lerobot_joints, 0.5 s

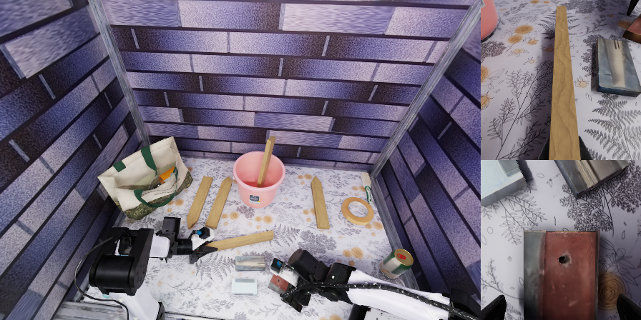R joints 53 61 25 -31 -3 -8, 127 -122 31, 20 35 -91, 87 -49 1, 92. L joints -3 98 29 6 61 60, 263 146 29, 19 -88 -44, -98 -21 -1, 18. Camera -115 51 885, 70 -1 -71, -1 -100 1
{"right_j1.pos": 52.9, "right_j2.pos": 60.9, "right_j3.pos": 25.3, "right_j4.pos": -30.7, "right_j5.pos": -3.2, "right_j6.pos": -7.6, "right_grip.pos": 98, "left_j1.pos": -3.4, "left_j2.pos": 97.9, "left_j3.pos": 28.6, "left_j4.pos": 6.3, "left_j5.pos": 60.7, "left_j6.pos": 59.7, "left_grip.pos": 19}

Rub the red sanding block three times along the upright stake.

{"right_j1.pos": 52.9, "right_j2.pos": 62.2, "right_j3.pos": 22.9, "right_j4.pos": -27.2, "right_j5.pos": -3.1, "right_j6.pos": -7.1, "right_grip.pos": 100, "left_j1.pos": -3.5, "left_j2.pos": 99.1, "left_j3.pos": 27.7, "left_j4.pos": 7.0, "left_j5.pos": 60.7, "left_j6.pos": 59.6, "left_grip.pos": 0}
